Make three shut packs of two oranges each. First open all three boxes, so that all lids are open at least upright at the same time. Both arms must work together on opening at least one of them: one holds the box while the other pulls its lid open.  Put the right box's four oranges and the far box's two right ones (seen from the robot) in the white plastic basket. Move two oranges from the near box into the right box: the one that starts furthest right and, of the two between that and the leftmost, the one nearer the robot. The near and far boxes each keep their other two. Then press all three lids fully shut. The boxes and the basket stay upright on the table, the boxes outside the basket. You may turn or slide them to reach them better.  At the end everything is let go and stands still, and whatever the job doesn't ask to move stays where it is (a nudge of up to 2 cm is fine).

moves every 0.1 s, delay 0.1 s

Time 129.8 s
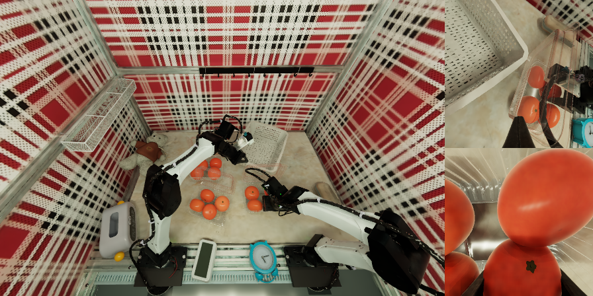C551 R559693318500596527600501500063 L530653354573568499535461415000

hold
R499495500
R499490500
R499473500
R500457500
R502438501
R504428500
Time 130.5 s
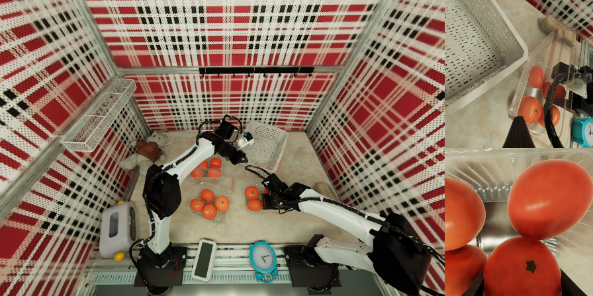C551 R557686319497597525600503500063 L530653354573568499535461415000

R508449496
R511474491498500496500
R514495488497500494500
R511497492498500495500
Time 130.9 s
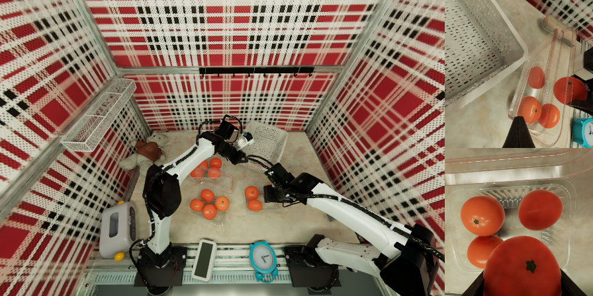C551 R556672320496596527600504500063 L530653354573568499535461415000

R508496496500500497500
R506495498
R505495500
R504495502
